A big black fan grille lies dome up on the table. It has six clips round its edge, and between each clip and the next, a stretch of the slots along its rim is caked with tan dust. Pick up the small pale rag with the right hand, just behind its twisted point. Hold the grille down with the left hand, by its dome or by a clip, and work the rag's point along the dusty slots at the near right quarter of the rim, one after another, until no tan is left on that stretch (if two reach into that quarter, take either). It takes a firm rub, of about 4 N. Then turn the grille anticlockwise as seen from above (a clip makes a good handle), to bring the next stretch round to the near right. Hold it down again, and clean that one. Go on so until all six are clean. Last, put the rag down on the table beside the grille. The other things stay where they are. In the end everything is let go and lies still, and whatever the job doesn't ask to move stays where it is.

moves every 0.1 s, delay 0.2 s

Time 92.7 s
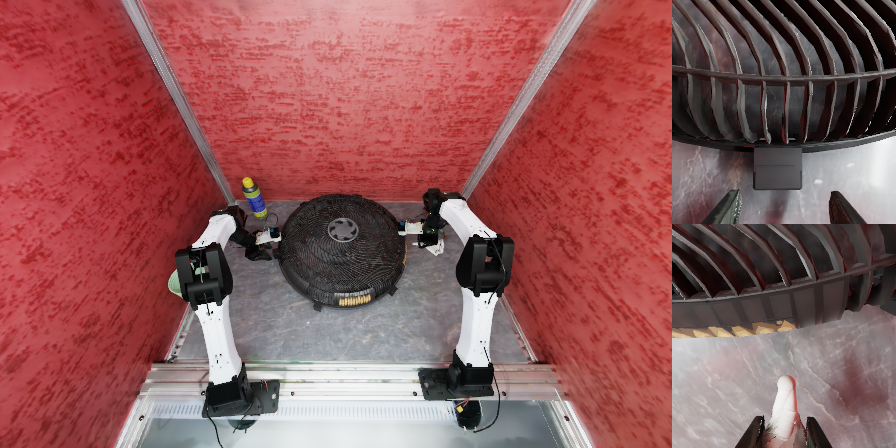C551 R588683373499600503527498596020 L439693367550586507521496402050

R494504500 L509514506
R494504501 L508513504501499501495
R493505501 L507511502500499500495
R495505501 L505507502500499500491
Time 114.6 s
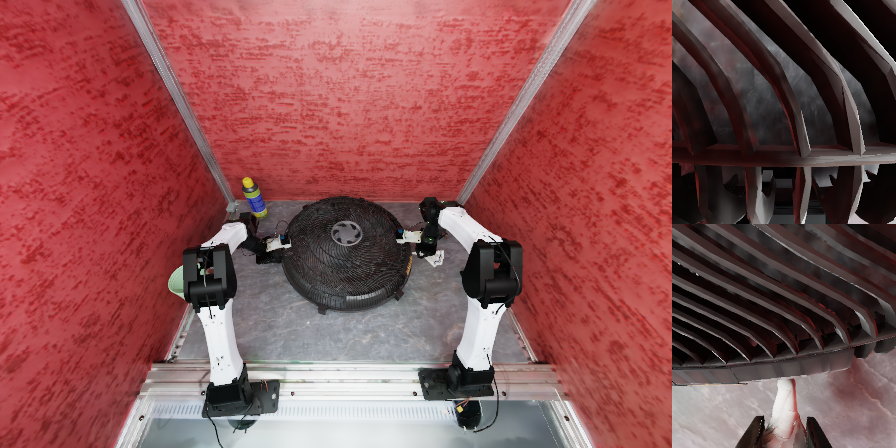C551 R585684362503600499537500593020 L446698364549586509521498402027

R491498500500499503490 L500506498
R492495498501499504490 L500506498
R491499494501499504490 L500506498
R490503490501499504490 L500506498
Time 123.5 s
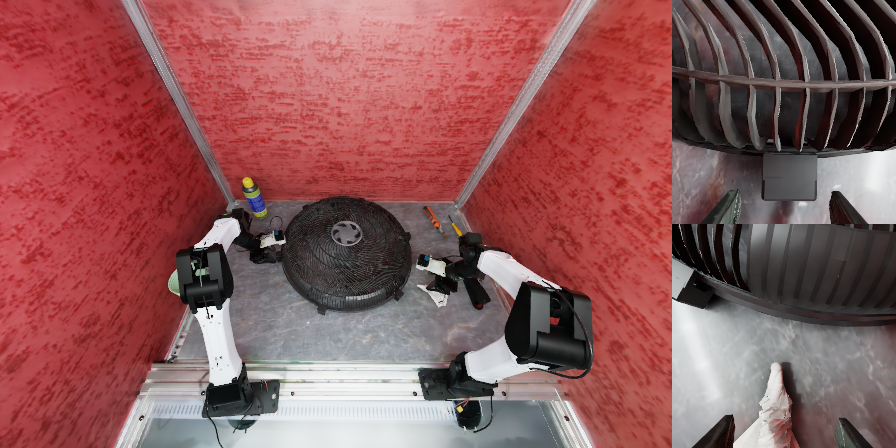C551 R587681336463591518536497593055 L439690364549587508524495403050

R499490489496500501500 L499479495502503500500
R500491494 L499481497503502501500
R500491498 L498481500505502501500
R501491501 L498481502505502501500
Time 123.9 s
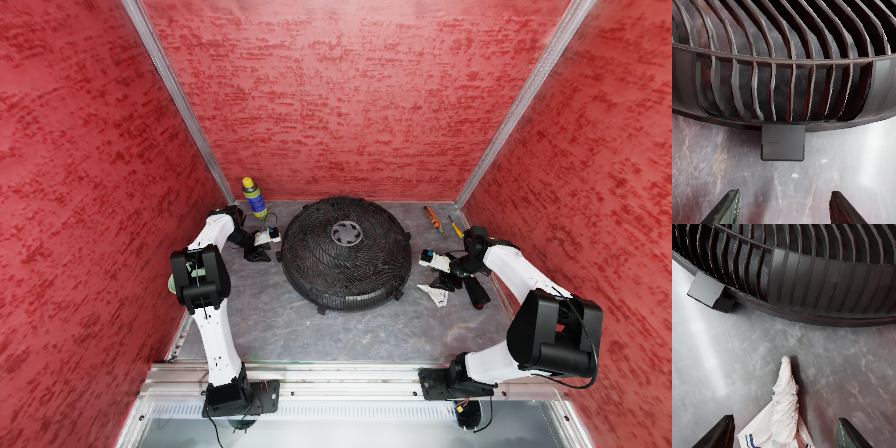C551 R587677333462592513536502593055 L438688362550587505523492403050

R501491502 L498482502505501501500
R501493503 L498486502504501501500
R501495502 L498492501
R500497501 L498499500
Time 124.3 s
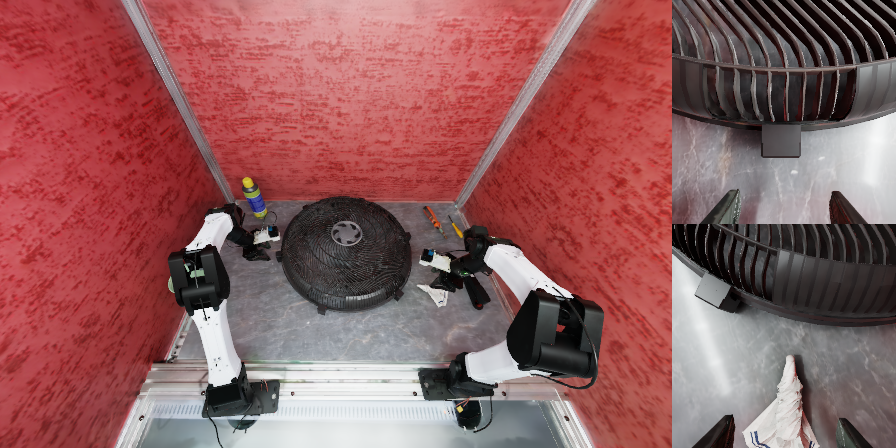C551 R587675333462592513536502593055 L438683363549587508521497402050

L498502500
L499503500
L499503500
L500503500
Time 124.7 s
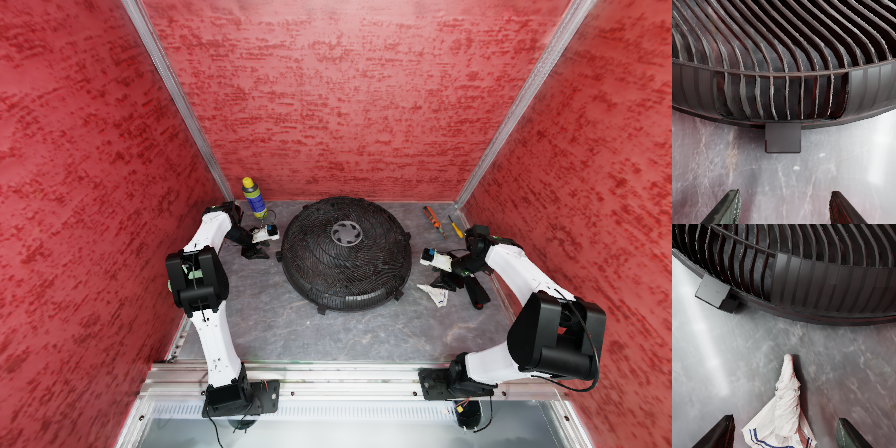C551 R587675333462591514536501593055 L438682363549587508521498402050

L500503500
L500503500
L500503500
L500503500
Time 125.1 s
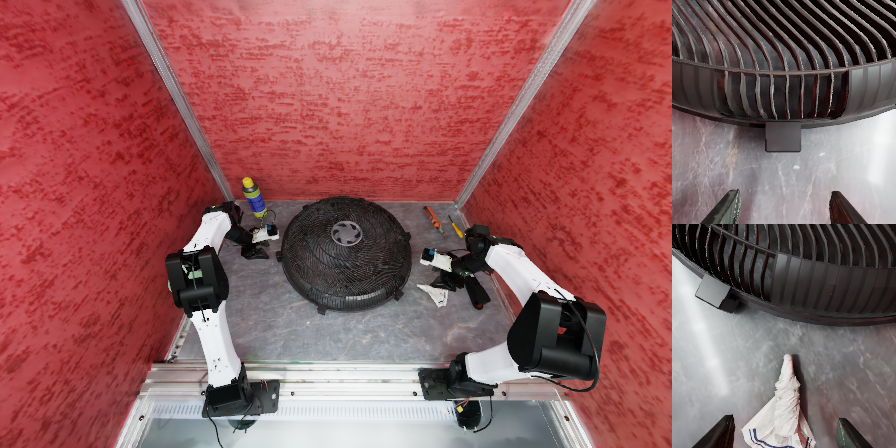C551 R587675333462591514536501593055 L438682363549587508521498402050

L500502500
L500502500
L500502500
L500502500
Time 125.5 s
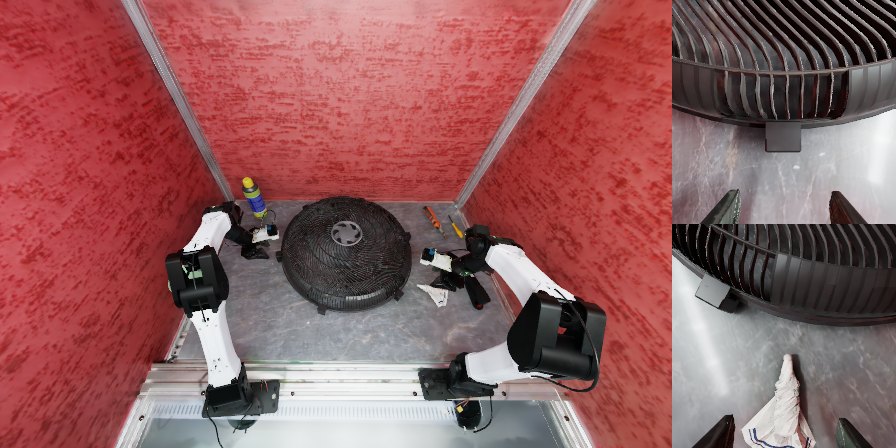C551 R587675333462591514536501593055 L438682363549587508521498402050

L500502500
L500502500
L500502500
L500502500
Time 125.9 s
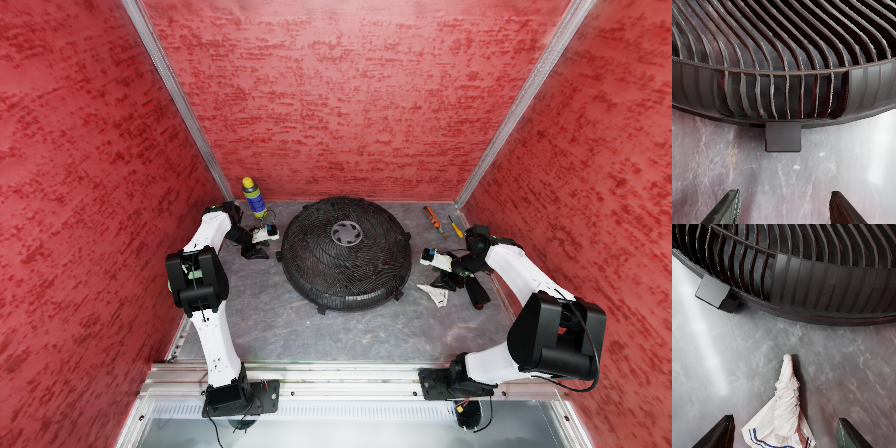C551 R587675333462591514536501593055 L438682363549587508521498402050

L500502500
L500502500
L500502500
L500502500
hold
L500502500
done
